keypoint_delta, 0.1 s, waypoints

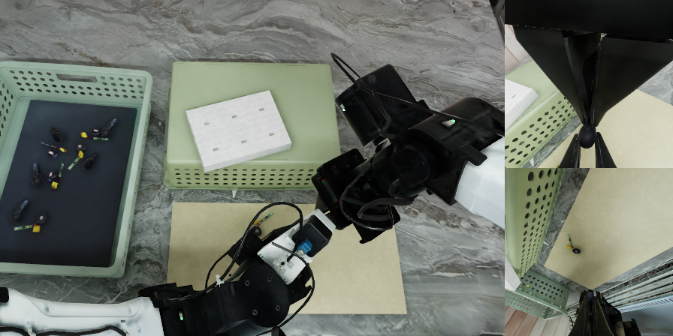R 124 576 211, -37 93 0, 51 20 -83, 5. L 100 595 198, 59 32 74, 72 21 -66, 14. Camera 712, 5 90 44, 100 -6 0

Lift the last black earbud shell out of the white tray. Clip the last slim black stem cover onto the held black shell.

R499501500493497510507502487 L501496501491497509511503490
